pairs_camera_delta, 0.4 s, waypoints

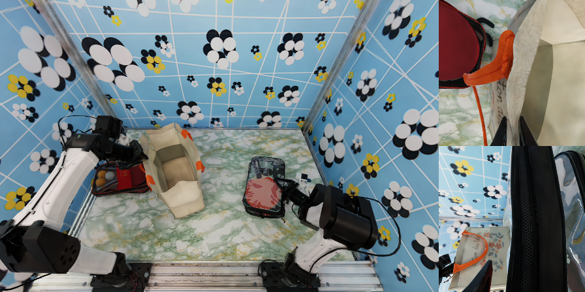R 259 167 800, -64 -46 61, 20 68 71, 45. L -298 50 699, 28 23 93, 78 -62 -9, 13. Camera 798, 0 -64 -77

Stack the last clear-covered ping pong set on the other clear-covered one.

R: position x=+17 y=-8 z=+2 rotation rx=-13.7 ry=+9.6 rz=-6.1 grip=+31 | L: position x=+0 y=+0 z=+0 rotation rx=-0.1 ry=-0.1 rz=+0.0 grip=-5
